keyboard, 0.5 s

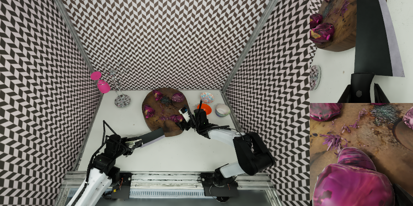R 165 779 463, -56 59 58, 72 1 69, 83. L -147 765 309, 49 58 65, 29 59 -75, 31. Camera 882, -2 78 62, 100 2 0

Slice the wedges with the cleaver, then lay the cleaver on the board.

R> x8 L> d3 r23 w35 i10 q4 j4 x31
